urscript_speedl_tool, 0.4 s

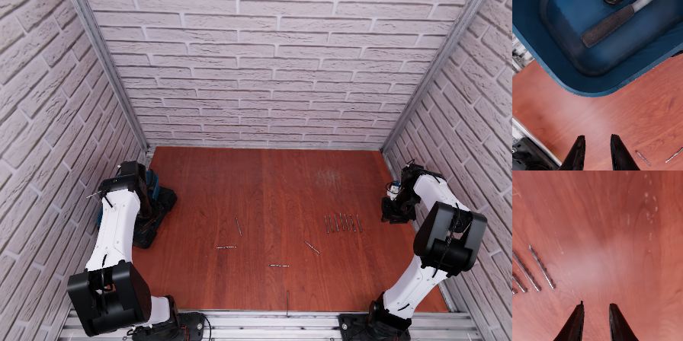R 505 811 433, -1 100 -2, 96 0 -27, 22. L -319 721 362, -15 98 11, 58 -1 82, 23. Camera 887, 2 78 63, 100 -3 0

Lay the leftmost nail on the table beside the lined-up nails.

speedl(in_tool([0.001, 0.000, 0.000, 0.00, 0.00, 0.00]), a=5) # right
rq_move(192) # right
speedl(in_tool([-0.069, 0.059, -0.014, -0.01, -0.06, 0.71]), a=5) # left
rq_move(192) # left
